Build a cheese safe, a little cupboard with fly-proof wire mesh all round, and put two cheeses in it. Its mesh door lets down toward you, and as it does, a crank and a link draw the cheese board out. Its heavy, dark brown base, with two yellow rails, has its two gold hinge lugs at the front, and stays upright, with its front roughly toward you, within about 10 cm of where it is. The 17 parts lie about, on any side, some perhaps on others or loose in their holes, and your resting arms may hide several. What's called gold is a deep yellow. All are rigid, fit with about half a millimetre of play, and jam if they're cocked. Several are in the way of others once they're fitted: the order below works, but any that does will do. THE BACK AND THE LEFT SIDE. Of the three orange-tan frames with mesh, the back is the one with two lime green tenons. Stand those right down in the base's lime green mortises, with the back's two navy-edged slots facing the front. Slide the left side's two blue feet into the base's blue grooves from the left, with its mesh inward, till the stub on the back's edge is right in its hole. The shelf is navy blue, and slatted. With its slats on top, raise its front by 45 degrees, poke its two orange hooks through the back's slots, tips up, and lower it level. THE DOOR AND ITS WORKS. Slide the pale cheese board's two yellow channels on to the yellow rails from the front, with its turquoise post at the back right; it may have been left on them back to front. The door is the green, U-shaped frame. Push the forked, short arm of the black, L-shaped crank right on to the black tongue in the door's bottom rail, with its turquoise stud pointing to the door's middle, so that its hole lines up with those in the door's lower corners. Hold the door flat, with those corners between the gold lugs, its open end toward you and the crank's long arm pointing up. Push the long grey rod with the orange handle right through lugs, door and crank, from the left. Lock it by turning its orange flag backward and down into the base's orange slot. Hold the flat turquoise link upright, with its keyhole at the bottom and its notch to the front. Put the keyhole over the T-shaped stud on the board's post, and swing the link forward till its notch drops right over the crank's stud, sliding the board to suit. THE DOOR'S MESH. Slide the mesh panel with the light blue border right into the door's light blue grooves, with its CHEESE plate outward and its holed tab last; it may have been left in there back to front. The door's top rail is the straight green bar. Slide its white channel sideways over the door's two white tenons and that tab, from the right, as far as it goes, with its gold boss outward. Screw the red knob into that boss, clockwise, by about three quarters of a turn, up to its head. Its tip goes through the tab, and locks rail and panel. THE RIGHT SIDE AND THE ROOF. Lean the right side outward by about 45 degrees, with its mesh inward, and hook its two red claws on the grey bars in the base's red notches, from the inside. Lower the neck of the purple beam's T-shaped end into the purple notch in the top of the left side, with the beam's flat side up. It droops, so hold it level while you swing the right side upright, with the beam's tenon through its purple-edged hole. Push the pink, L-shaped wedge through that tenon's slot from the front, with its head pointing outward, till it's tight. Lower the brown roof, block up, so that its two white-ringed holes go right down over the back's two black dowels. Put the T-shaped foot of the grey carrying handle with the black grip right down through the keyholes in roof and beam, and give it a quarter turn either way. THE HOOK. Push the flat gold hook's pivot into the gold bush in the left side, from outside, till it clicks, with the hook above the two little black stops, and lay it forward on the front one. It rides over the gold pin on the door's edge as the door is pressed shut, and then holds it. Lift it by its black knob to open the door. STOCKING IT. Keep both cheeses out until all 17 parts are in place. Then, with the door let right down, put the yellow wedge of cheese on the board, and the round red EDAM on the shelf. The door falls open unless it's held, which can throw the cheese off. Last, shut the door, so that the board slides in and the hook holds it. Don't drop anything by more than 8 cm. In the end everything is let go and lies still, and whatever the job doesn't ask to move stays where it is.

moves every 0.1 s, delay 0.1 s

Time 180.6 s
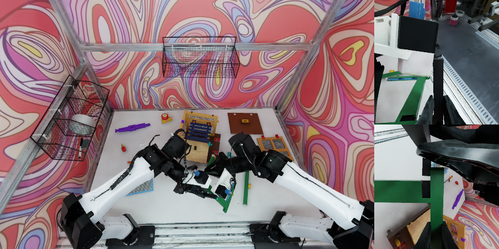C551 R518662324425565510440426529014 L514659300575551458451499413011

R508522498494504491490 L506498508501496501490
R507522498494504491490 L506498508502496501490
R507522498494504491490 L506498508502496501490
R507522498494504491490 L506498508502496501490
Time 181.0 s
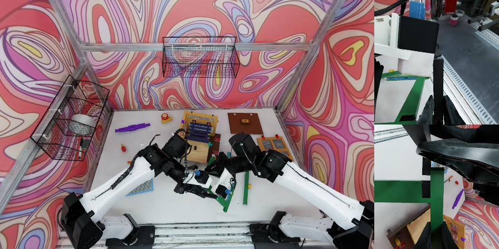C551 R518662324425565510440426529014 L514659300575551458451498413011

R507522498493505491490 L505498509502496500490
R507522498493505491490 L505498509502496500490
R507522498493505491490 L505498509502496500490
R507522498493505491490 L502498503503495499490
R507522498493505491490 L500498499504495498490
R507522498493505491490 L499498498505495498490
R507522498494505491490 L499498499504496498490
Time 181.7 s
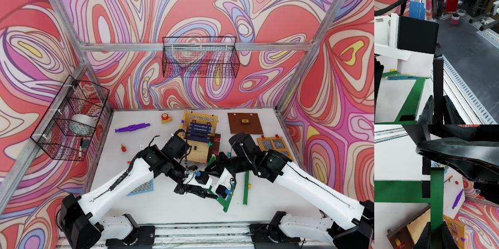C551 R518662324425565510440426529014 L515659300576551460453500412011

R508523498494504491490 L499499499502497499490
R508524497494504491490 L500500501
R508524497494504491490 L500500502
R508524498494504491490 L501500503
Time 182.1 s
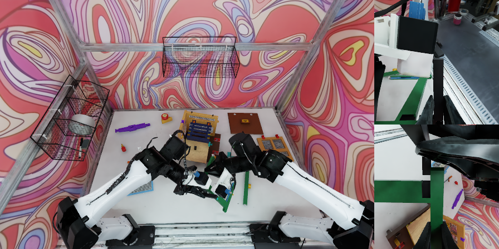C551 R518662324425565510440425529014 L514659300576552461454501411011

R508524498494504491490 L501499504
R508524498494504490490 L502499505
R508524498494504491490 L502499506
R508524498494504491490 L503499507
R508524498494504491490 L503499508
R508524498494504491490 L504499509
R508523498494504491490 L504498509502498499490
R508523498494504491490 L504498510502497499490
R507522497493504491490 L504497511502497499490
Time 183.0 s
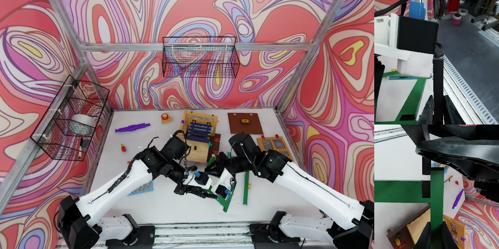C551 R518663324425565511440426529014 L515659300576551461454501411011

R507522498493504491490 L505497512502497499490
R507522498493504492490 L505497513502497499490
R507522498494504492490 L505496514503497499490
R506521497493504492490 L505496514503496499490
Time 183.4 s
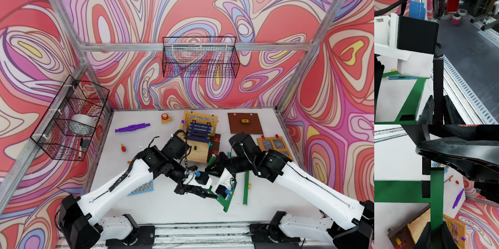C551 R518663324425566511439426529014 L515659300576551460453500412011

R506521496493504492490 L505496513503496499490
R506521496493504492490 L505496513503496499490
R506521496493504492490 L505496513503496499490
R506521496493504492490 L505496513503496499490
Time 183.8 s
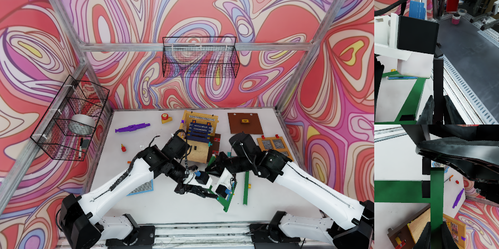C551 R518663324425566511439426529014 L515659300575552459453500412011

R506521496493504492490 L505496513503496499490
R506521496493504492490 L505496513503496499490
R506521496493504492490 L505496513503496499490
R506521496493504492490 L505496514503495498490
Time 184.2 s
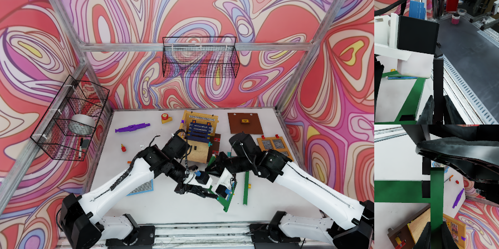C551 R518663324425566511439426529014 L515659300575552459452500412011

R506521496493504492490 L503496507503495499490
R506521496493504492490 L501497501502496499490
R506521496493504492490 L500497499502496499490
R506521497493504492490 L500497502502495499490
R506522497494504491490 L499498504502496499490
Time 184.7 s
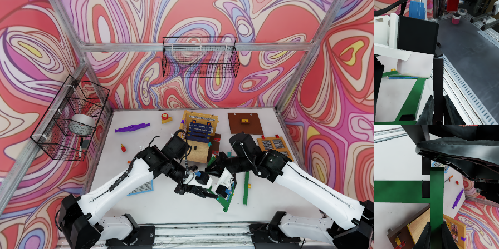C551 R518662324425565510440426530014 L515659300576552460453500412011

R507523497494504491490 L499498505502496499490
R507523497494504491490 L499498505502497499490
R507523497494504491490 L500498506502497499490
R507523497494504491490 L500498506502497499490
R507523497494504491490 L501499506502497499490
R507523497494504491490 L503499505502497499490
R507523497494504491490 L503499507502497499490
R507523497494504491490 L503499509502496499490
R507523497494504491490 L504499509502496499490
R507523497494504491490 L504498510502497499490
R507523497494504491490 L505498511502497499490
R507523497494504491490 L506498511502497499490
R507522497494504491490 L506498512502496499490
R506522497494504491490 L506497513502496499490
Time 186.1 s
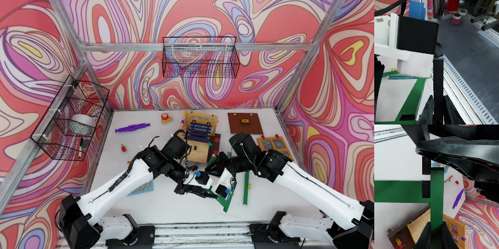C551 R518663324425565511440426530014 L515659300576552460453500412011

R506522497494504492490 L506497514502496499490
R506522497494504492490 L507497515502496499490
R506521497494504492490 L507497514503496499490
R505521497494504492490 L507496514503495499490
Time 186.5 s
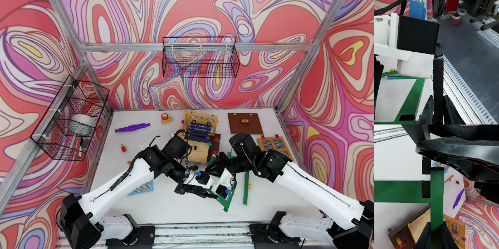C551 R518663324425566511439426529014 L515660300575552459453499412011

R505521497493504492490 L506496515503495498490
R505521497493504492490 L506496515503495498490
R505521497493504492490 L506496514503495498490
R505520497493504492490 L506496514503495498490
R505521497493504492490 L506496514503495498490
R505520497493504492490 L506496514503495498490
R505521497493504492490 L506496511503496499490
R505520497493504492490 L505497508502498499490
R505520497493504492490 L504498506
R505521497493504492490 L503498504501499499490
R505520497493504492490 L502499503
R505520497493504492490 L501499500501500500490
R505520497493504492490 L500499497502498499490
R505520497493504492490 L498499495503496499490
R505520497493504492490 L498499494503496498490
R505520497494504492490 L498499495503496499490
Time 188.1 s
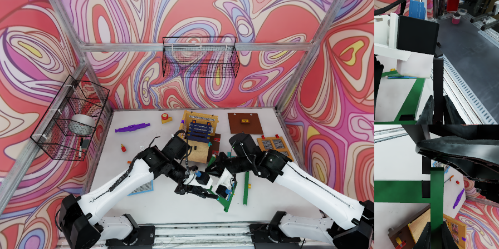C551 R518663324425566510439426529014 L515660300576552460454500411012

R506521498494504492490 L499500496502498499490
R507522499494505492490 L500500499
R507522499494505492490 L501501503
R507522499494505492490 L501501503
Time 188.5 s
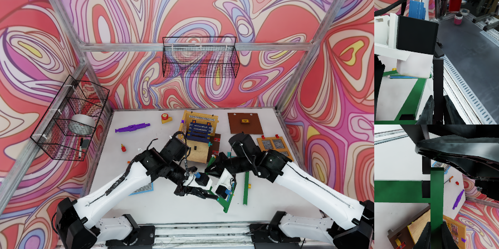C551 R518663324425565510439426529014 L515659299577552462455501410012

R507522499494505492490 L502500504
R507522499494505492490 L502500506
R507522499494505492490 L503500506
R507521499494505492490 L503500507
R506520499494505492490 L503499507
R506520499494504492490 L503498506502498499490
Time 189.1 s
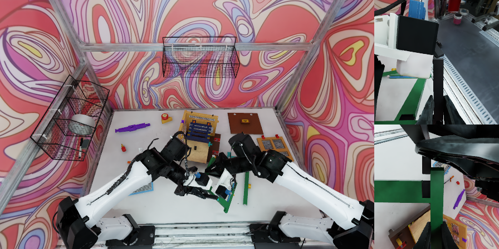C551 R518663324426566510439427530014 L515660300576552461455500411011

R506519499494504493490 L502498506502497499490
R506519499494504493490 L502498506502497500490
R506519499494504493490 L502498506502497500490
R506519499494504493490 L502498506502497500490
R506519499494504493490 L502498506502497500490
R506519499494504493490 L502498506502497500490
R506519499494504493490 L503498507502497499490
R506519499494504493490 L503498508502497499490
R505519499494504493490 L504498508502497499490
R505519499494504493490 L504499509502497499490
R506519499494504493490 L505499510502497499490
R506519499494504493490 L505499511501497499490
R505519499494504493490 L506499511501497499490
R505519499495504493490 L506499512502497499490
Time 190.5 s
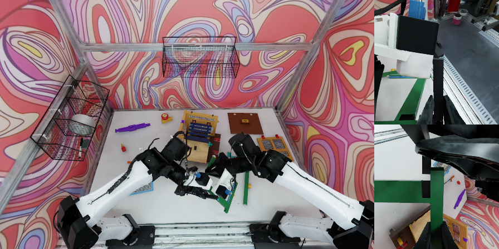C551 R519663324426567510439427530014 L515660300576551461454500411011

R504518499495504493490 L506498513502497499490
R504518499495504493490 L506498514503497499490
R504517499495504494490 L506498513503497499490
R503517499494504494490 L505497513503496499490
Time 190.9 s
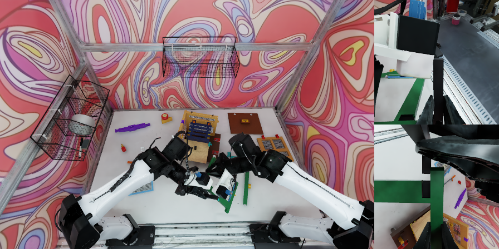C551 R519664324427567510438428530014 L515660300576551459453499412011

R503517498494504494490 L505497513503496499490
R503517498494504494490 L505497513503496499490
R503517498494504494490 L505497513503496499490
R503517498494504494490 L505497513503496499490
R503517498494504494490 L505497513503496499490
R503517498494504494490 L505497513503496499490
R503517498494504494490 L503497506503496498490
R503517498494504494490 L502498501504497498490
R503517498494504494490 L501499498504497498490
R503517498494504494490 L501498500504497498490
R503517498494504494490 L501497502503497498490
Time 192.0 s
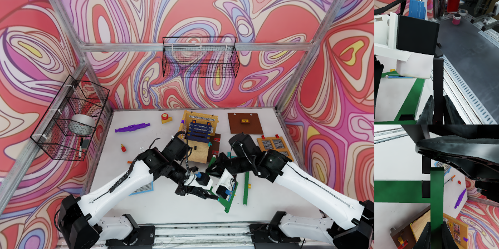C551 R519664324426567510438427530014 L515660300576551460454500411011

R504517499494504494490 L501497502502498498490
R504517499494504494490 L502497502502498498490
R504518498494504494490 L502497503502498498490
R504518498494504494490 L502497504502498498490
R504518498494504494490 L503498504503498498490
R504518499494504494490 L503498505503498498490
R504518499494504494490 L503498506502498498490
R504518499494504494490 L504498507502498498490
R504518499494504494490 L504499507503498498490
R504517499494504494490 L505498508503498498490
R504518498494504494490 L505499509502498498490
R504518498494504494490 L505499510502498498490
R504518498494504494490 L506499510503498498490
R503517499495504494490 L506499511503498498490
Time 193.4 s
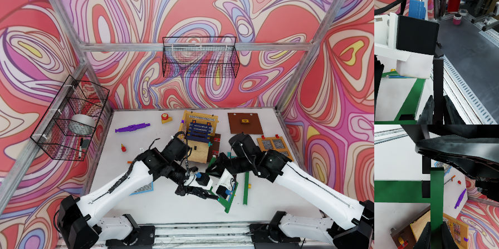C551 R519664324427567510438428530014 L515660300576551460454500411011

R503517499495504494490 L506498512503498498490
R503517499495504494490 L506498513503497498490
R502516498495504494490 L507498513503497498490
R502515498494504495490 L507497514503497499490
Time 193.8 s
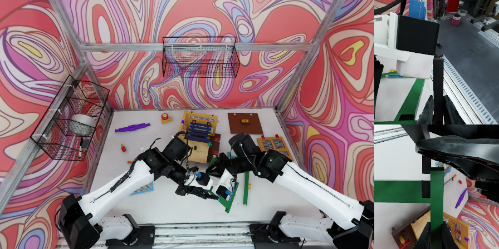C551 R519664324427568511438428530014 L516661300576551460453500412011

R502516498494504495490 L507497514503497499490
R502515498494504495490 L506497514504496498490
R501515498494504495490 L506496514504496498490
R501515498494504495490 L506496514504496498490
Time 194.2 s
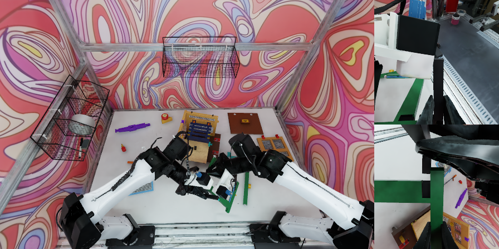C551 R519664324427568511437428530014 L516661300575551459452499412011

R501515498494504495490 L506496514504496498490
R501515498494504495490 L506496514504496498490
R501515498494504495490 L506496514504496498490
R501515498494504495490 L506496514504496498490
R501515498494504495490 L504497507504496498490
R501515498494504495490 L502497501504497497490
R501515498494504495490 L500498498503497497490
R501515498494504495490 L500497500503497497490
R502515498495503495490 L501497502503497498490
R502516498495503495490 L501497502502498499490
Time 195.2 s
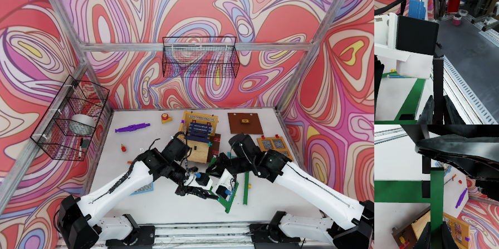C551 R519664324427568511438428531014 L516661300577551460454500411011

R502516498495503495490 L501497503502498499490
R502516498495503495490 L502497503502498498490
R502516498495503495490 L502497504502498498490
R502516498495503495490 L503497505502498498490
R502516498495503495490 L503498505502498498490
R502516498495503495490 L504498506502498498490
R502516498495503495490 L504498507502498498490
R502516498495503495490 L505498507502498498490
R502516498495503495490 L505498508502498498490
R502516498495503495490 L505498509502498498490
R502516498495503495490 L506498510502498498490
R502516498495503495490 L506498510502498498490
R502515499495503495490 L506498511503498498490
R501515499495503495490 L507498512503497498490
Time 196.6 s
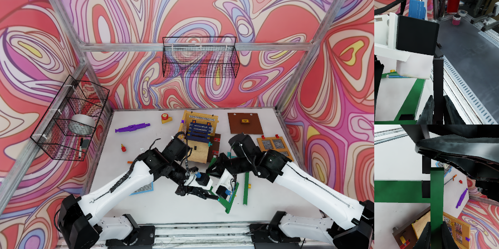C551 R519664324427568510437428531014 L516661300576550460453500412011

R501514499495503495490 L507497513503497498490
R501514499495503496490 L507497514503497498490
R501514498495503496490 L507497514503497498490
R500514498495503496490 L507496514503497498490
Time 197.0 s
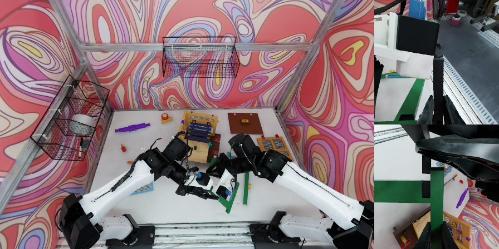C551 R520665324428568511437429531014 L516661300576550459453499412011

R500513498495503496490 L507496514503497499490
R500513498495503496490 L507496514504496499490
R500513498495503496490 L506496514504496498490
R500513498495503496490 L506496514504496498490
